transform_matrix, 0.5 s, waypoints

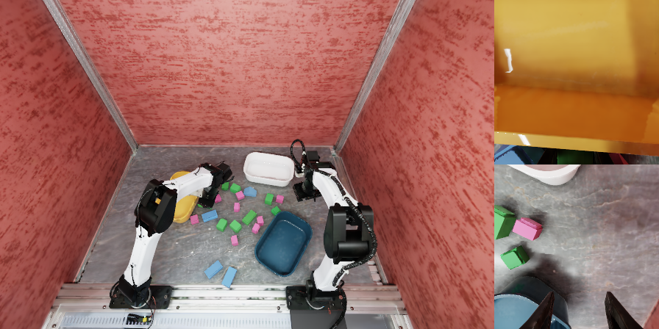R 354 -306 114, 17 -4 -98, 24 -97 9, 50. L 368 123 29, 7 30 -95, 98 -20 1, 31. Camera -114 -64 906, 63 0 -78, 0 -100 0
right matrix: 0.956 0.237 0.170 0.354 0.248 -0.968 -0.045 -0.306 0.154 0.085 -0.984 0.114; gripper: 0.050
left matrix: 0.186 0.980 0.066 0.368 0.935 -0.197 0.296 0.123 0.303 0.006 -0.953 0.029; gripper: 0.031

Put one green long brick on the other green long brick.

right matrix: 0.956 0.238 0.170 0.354 0.248 -0.968 -0.044 -0.306 0.154 0.084 -0.985 0.114
left matrix: 0.511 0.842 0.172 0.355 0.804 -0.539 0.253 0.087 0.306 0.009 -0.952 0.068; gripper: 0.000
